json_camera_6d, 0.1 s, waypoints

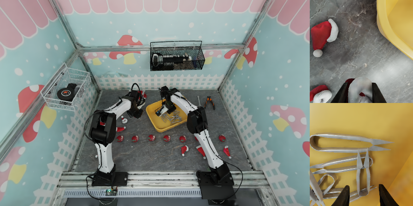R 107 65 1030, 2 52 86, -59 -69 43, 41. L -129 94 967, 12 44 89, 87 38 -31, 32. Camera 884, 0 -63 -78
{"right": {"position": [0.107, 0.065, 1.030], "rotation": [-0.809, 0.512, -0.290, -0.588, -0.686, 0.428], "gripper": 0.041}, "left": {"position": [-0.129, 0.094, 0.967], "rotation": [0.472, -0.815, 0.336, 0.873, 0.379, -0.308], "gripper": 0.032}}

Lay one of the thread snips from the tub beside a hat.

{"right": {"position": [0.106, 0.065, 1.030], "rotation": [-0.808, 0.513, -0.290, -0.589, -0.687, 0.425], "gripper": 0.040}, "left": {"position": [-0.128, 0.091, 0.968], "rotation": [0.470, -0.820, 0.326, 0.874, 0.380, -0.303], "gripper": 0.027}}
